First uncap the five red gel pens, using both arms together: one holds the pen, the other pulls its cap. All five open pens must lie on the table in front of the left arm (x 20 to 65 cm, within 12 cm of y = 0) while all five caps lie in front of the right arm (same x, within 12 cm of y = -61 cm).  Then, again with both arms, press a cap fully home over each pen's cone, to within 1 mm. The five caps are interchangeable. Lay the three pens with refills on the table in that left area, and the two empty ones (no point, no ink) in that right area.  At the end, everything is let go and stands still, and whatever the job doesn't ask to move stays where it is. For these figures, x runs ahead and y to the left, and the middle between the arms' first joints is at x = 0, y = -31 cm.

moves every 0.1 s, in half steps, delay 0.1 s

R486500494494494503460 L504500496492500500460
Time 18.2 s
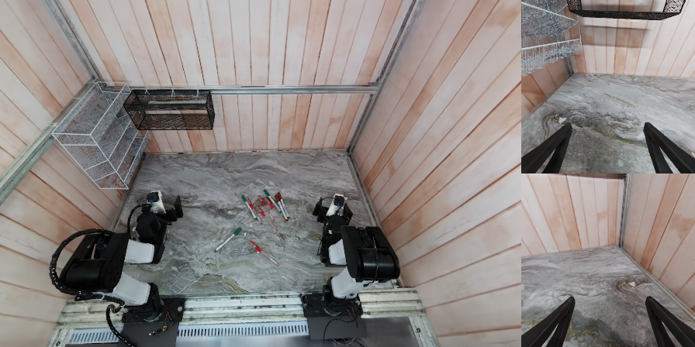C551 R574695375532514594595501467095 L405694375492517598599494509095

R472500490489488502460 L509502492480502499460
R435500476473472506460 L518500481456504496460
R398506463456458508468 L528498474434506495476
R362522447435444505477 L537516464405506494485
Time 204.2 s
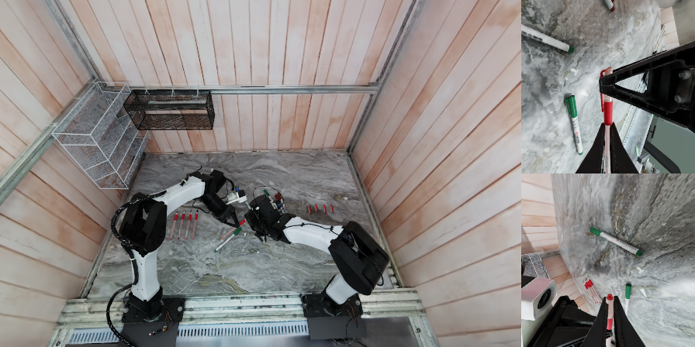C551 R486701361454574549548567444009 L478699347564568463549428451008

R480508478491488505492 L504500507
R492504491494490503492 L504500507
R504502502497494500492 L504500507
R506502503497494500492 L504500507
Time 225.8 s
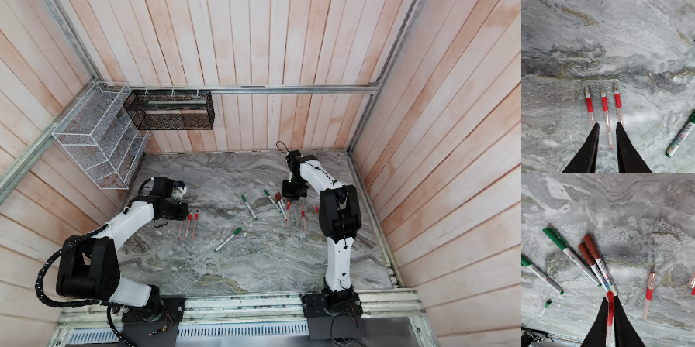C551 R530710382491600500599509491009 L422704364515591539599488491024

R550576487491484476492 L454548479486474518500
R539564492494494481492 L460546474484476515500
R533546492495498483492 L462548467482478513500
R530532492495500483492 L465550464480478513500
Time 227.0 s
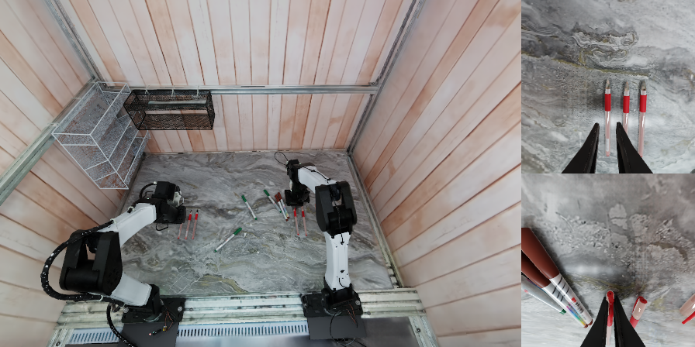C551 R536722381503600496600497503009 L416711362501594535600497504024

R504500496
R506500497
R506500497
R504500499
R504500499
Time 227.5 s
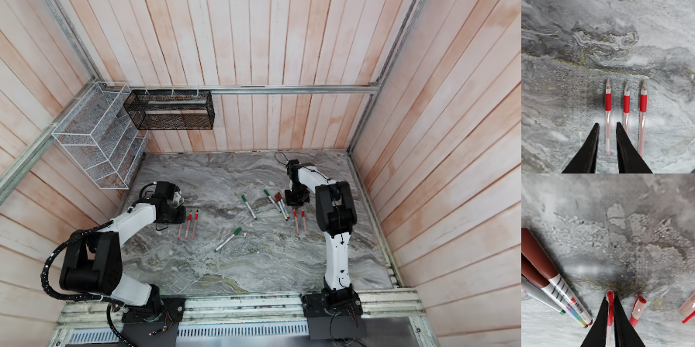C551 R537722381503600496600497502009 L416711362501594535600497504024

hold
hold
R494500503
R494500503
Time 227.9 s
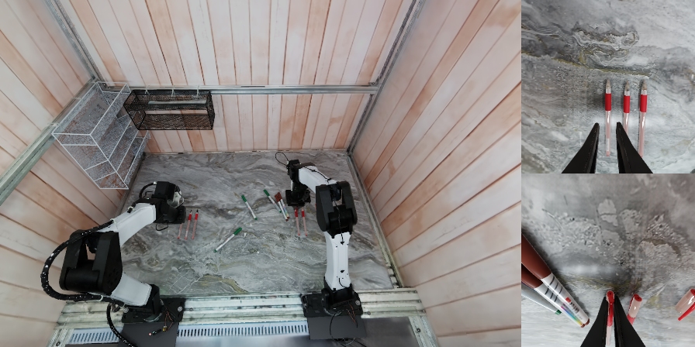C551 R538722380505600495600495501009 L416711362501594535600497504024

R494500503
R494490503503498503516
R494482503506498503516
R494472503508498503514
R494464505513498505500
R494444505513498505500
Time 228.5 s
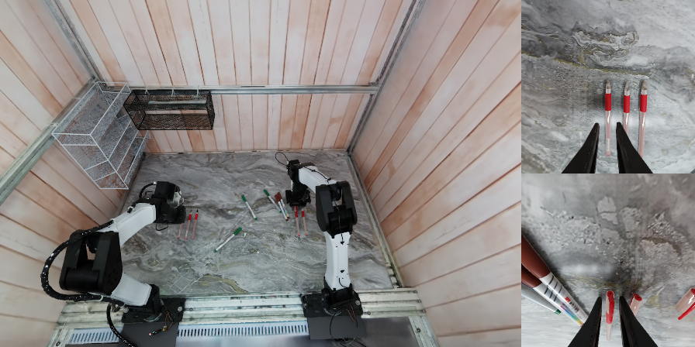C551 R538722380505600495600495501024 L416711362501594535600497504024

R496426504513498505500
R515422508514498503500
R533426513517500504500
R576440518522500504500
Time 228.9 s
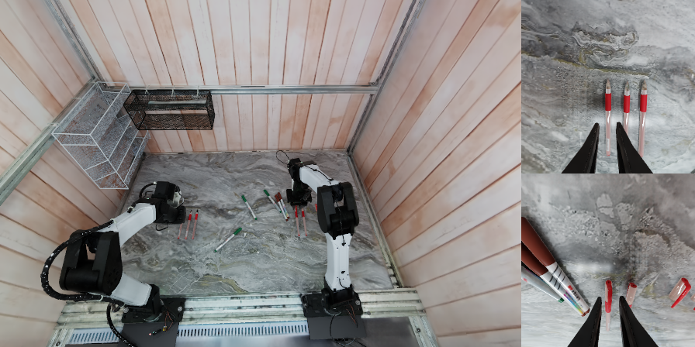C551 R539718379505600495600495501024 L416711362501594535600497504024

R608452521524498503500
R611470515523494501500
R597484520524492500500
R553490520521488500500
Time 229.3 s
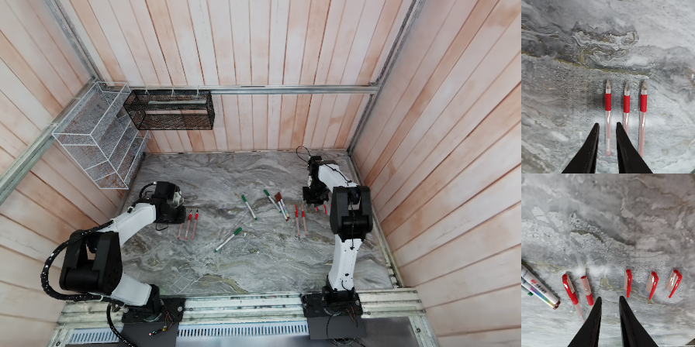C551 R557715379504600498600496494024 L416711362501594535600497504024

R519488521521486500500
R497480524520486501500
R495474521520490501500
R495470521517492501500
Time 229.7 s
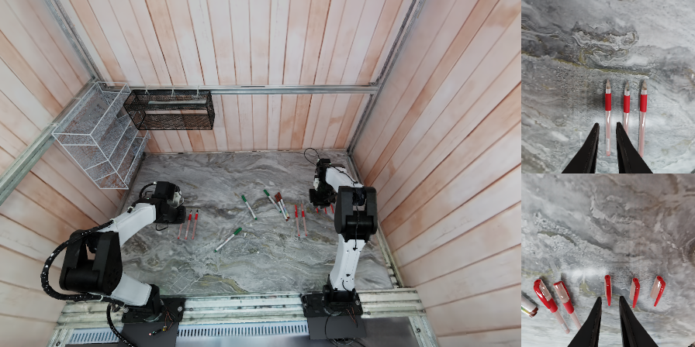C551 R562718379504600500600496497024 L416711362501594535600497504024

R494470517517494501500
R494470517517494501500
R495470515515494502500
R495472515514494501500
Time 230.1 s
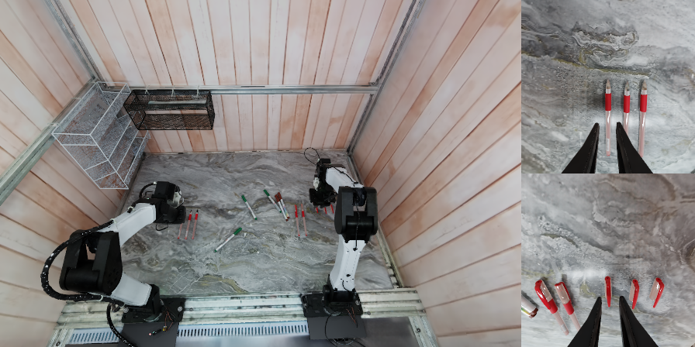C551 R562717380504600503600496498024 L416711362501594535600497504024

R494482511508496500500
R496494504
R496502501
hold
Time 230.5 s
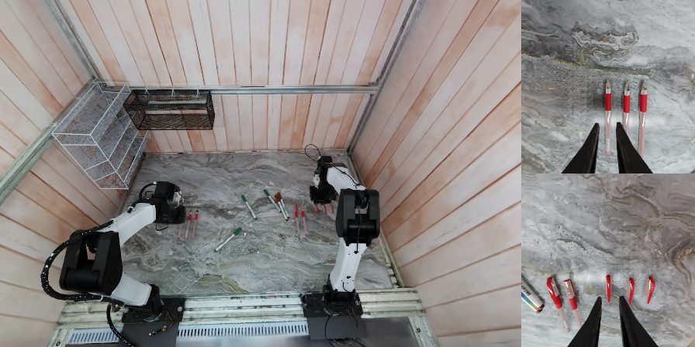C551 R562714382505600508600495499024 L416711362501594535600497504024

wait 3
R499512499496500501500 L501510501497500500500
R497522500493500501500 L500520500494500500500
R497536500490500501500 L500532500490500501500
R497550500487500501500 L501538501487500501500
R500552500484500501500 L501534504489500502500
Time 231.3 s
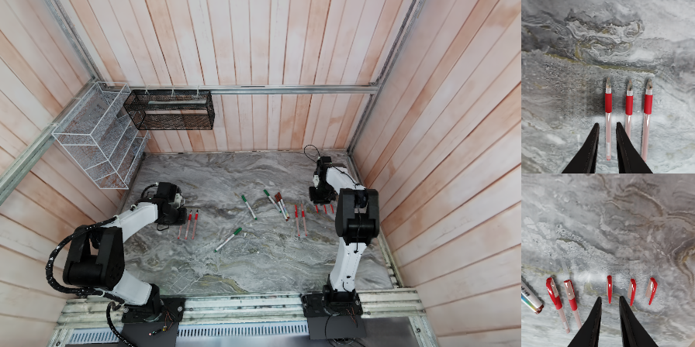C551 R562716382504600507600496500024 L416715361501595531600498504024

R500544503487502501500 L501524507492500500500
R500528506493502501500 L502508511
R500518506 L502500511500500500500
R500512506 L501500507
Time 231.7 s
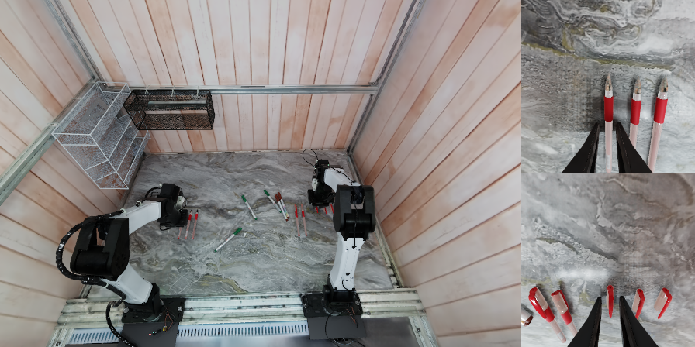C551 R562721381504600502600496500024 L416720361501597525600498504024

R501512504 L501500507
R500512503 L501500504
R500512503
R500512503
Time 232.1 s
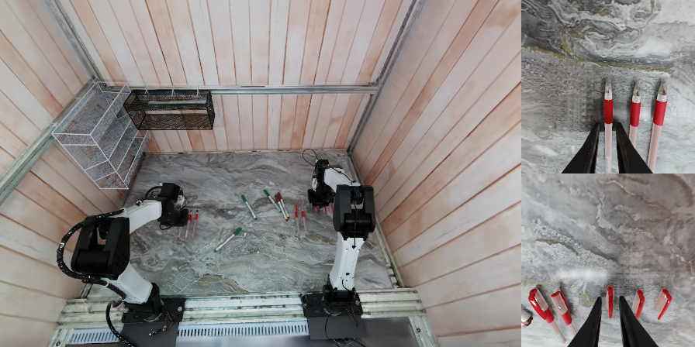C551 R562721381504600502600496500024 L416720362501597526600498504024

R500508503
hold
hold
hold
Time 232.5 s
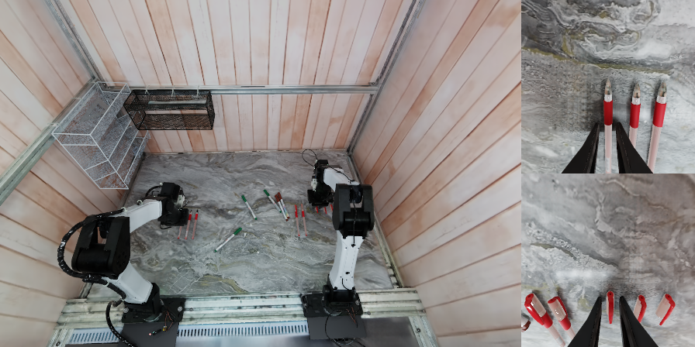C551 R562723382504600501600496500024 L416720362501597525600498504024

hold
R500500497497500500476 L501500499500500500476
R500500497499500499476 L501500499500500500476
R500500497499500499491 L500500497500500500491
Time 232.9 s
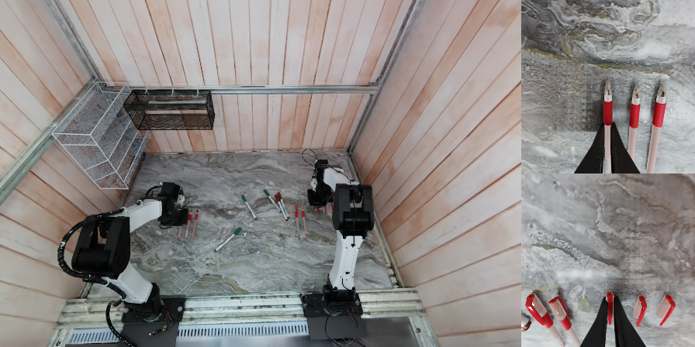C551 R561723382504600501600496500009 L416720362501597525600498504009

R502500496499500499492 L500500497500500500493
R502500496499500499492 L500500497500500500493
R502500496499500499492 L500500497500500500493
R502490496501500499492 L499490499503500500493
R500482497504500499492 L500480500507500499493
R500472497507500499492 L501472499510500499493
R500464497510500499492 L501464499513500499493
R499434499508500500492 L500440497510500499493
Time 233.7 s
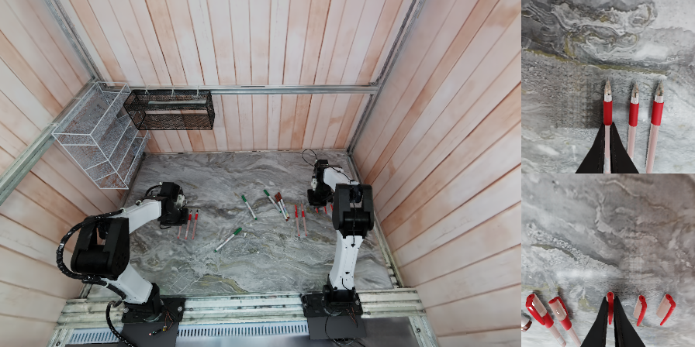C551 R561722382504600500600496500009 L416718363501596527600498504008

R499408499508500500492 L500422497507500499493
R479396498507508507492 L520410495503508492493
R461392495508518515492 L543400496505516485493
R413416482504536531492 L584422483500532470493
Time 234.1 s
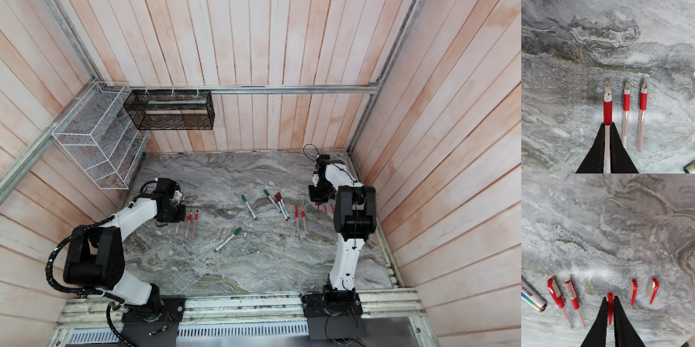C551 R561713382503600502600497498009 L417709363502595530600497504008

R375440470503550545492 L622446468494548457493
R342462466508564560492 L655468459485562448493
R328474465512574567492 L672476457482570441493
R323476477522580572492 L682482459478574437493
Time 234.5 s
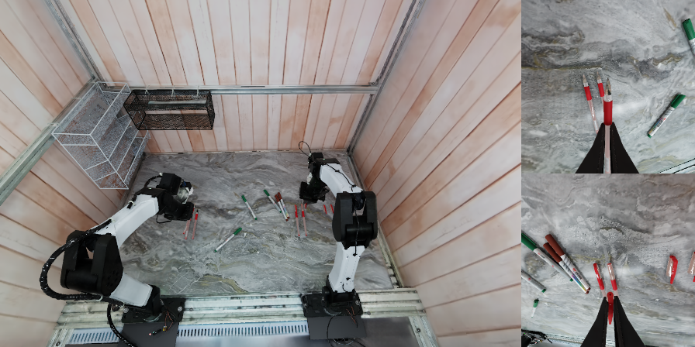C551 R543707377486599504596514476009 L433701359525594523596479483008

R319468497535584574492 L683486458472574436493
R322462513545582570492 L681484455468574438493
R328454524551580568492 L679478453463574439493
R350446531550568558492 L651474455466562447493
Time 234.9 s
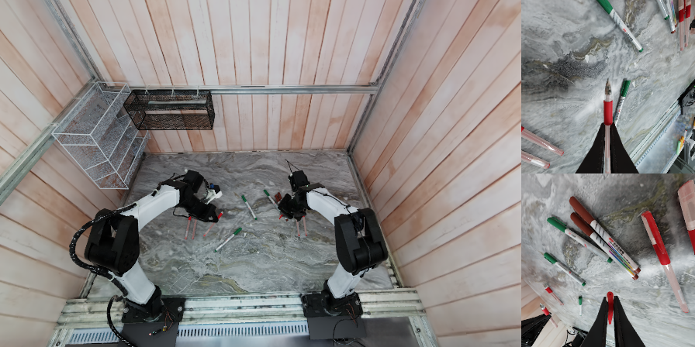C551 R518709367465592520575540447009 L460702354552585494575450457008

R373442529546558547492 L621472455468552456493
R416436536538544536492 L571472460476532468493
R449438536531532526492 L540472469484520477493
R478444539525522518492 L517476477490510483493
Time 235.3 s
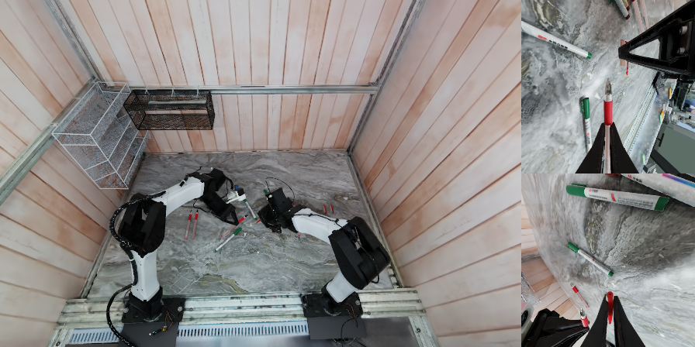C551 R499708364457582537555557439009 L477702351561573469554433448008

R493452534522516512492 L511478485494506487493
R496458525519510509492 L510484491495504488493
R493460522519506509492 L509484492493502490493
R493460520519502509492 L510486493495502491493
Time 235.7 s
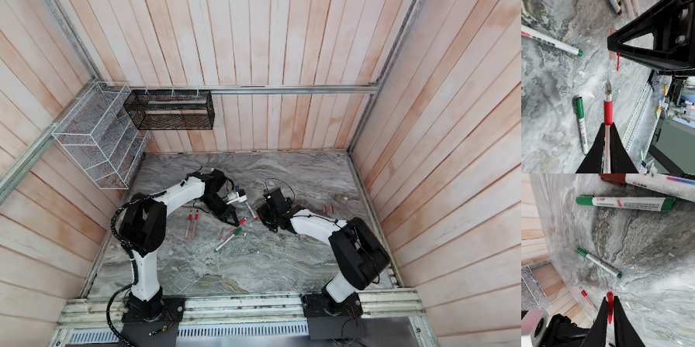C551 R498706366458580543549559436009 L478700349562571467551431448008

R493460520519502509492 L509488495496502493493
R494466517517502506492 L504494496497502494493
R494478514513500505492 L503498497
R495492507507500502492 L501500499
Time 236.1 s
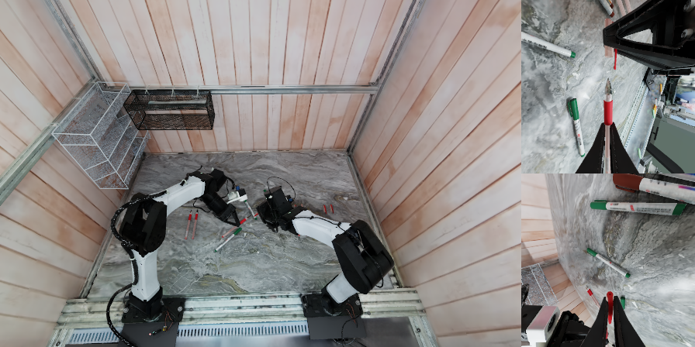C551 R498702368456576548546565439009 L479699348564568465548428449008

hold
hold
hold
hold
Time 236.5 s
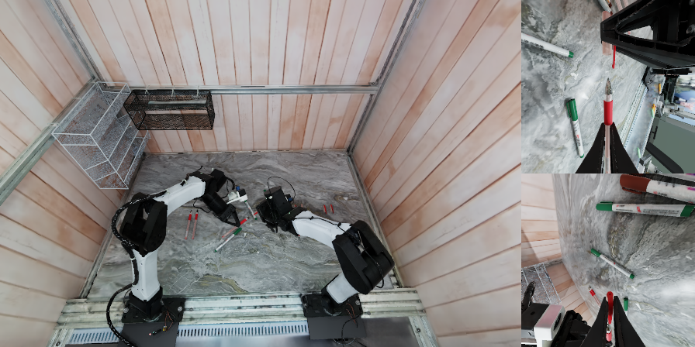C551 R497701369456574550545567441009 L479699348565567464547428449008

R496502496
R492502494499496499492
R481502485499492499492
R474502478499490499492
R467502473499488499492
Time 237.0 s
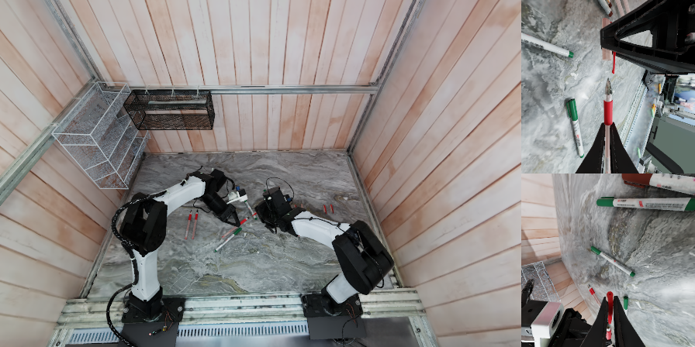C551 R496701367455574549546567442009 L479699348565567464547428449008

R466502471499488499492
R466502471497492500492
R459502464496492501492 L503500506
R458504463494494503492 L503498506
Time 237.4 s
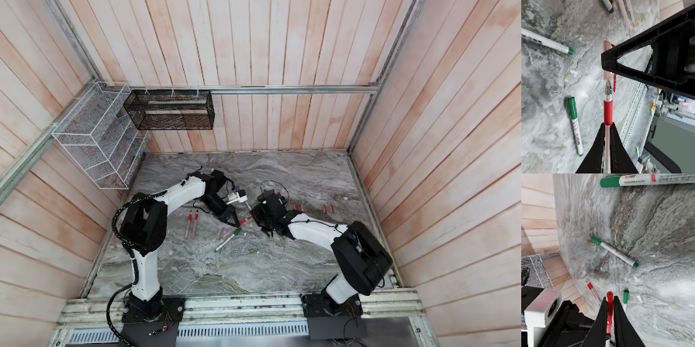C551 R491701364453574548550567445009 L478699348564567463548428450008

R462506464494494503492 L501498504
R457506458490490507492 L501498504
R453508454488484508492 L501498504
R459510461488484508492
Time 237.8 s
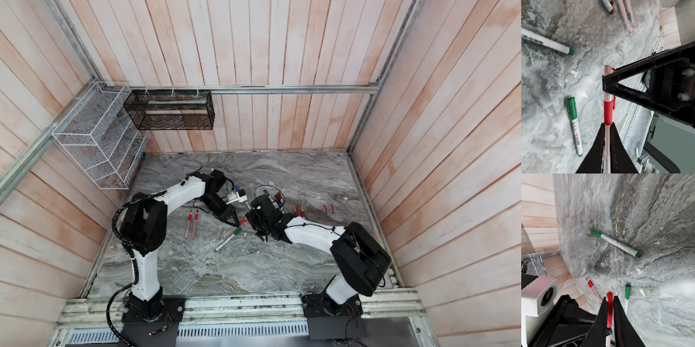C551 R488701361454574550548567444009 L478699348564567463548427451008

R462510464490482507492 L501498504
R462510464490482507492 L503498506
R463510466490482507492 L501500507
R463510466490482507492 L501498507
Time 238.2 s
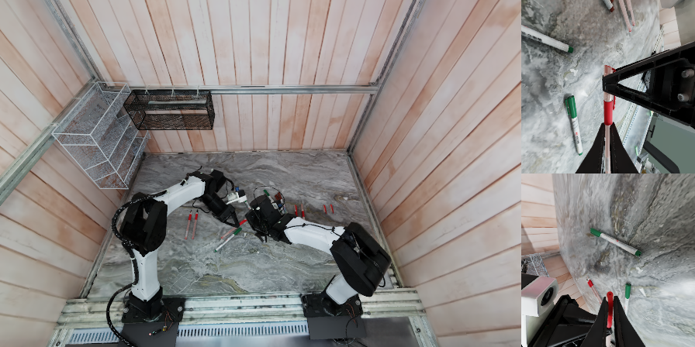C551 R487701360455574550548567444009 L478699347564567463548427451008

R463510466490482507492 L503498506
R468508467490482507492 L503498506
R473508473490484507493 L503498506
R487506485493486504493 L503498506
R499504496496490501493 L503498506
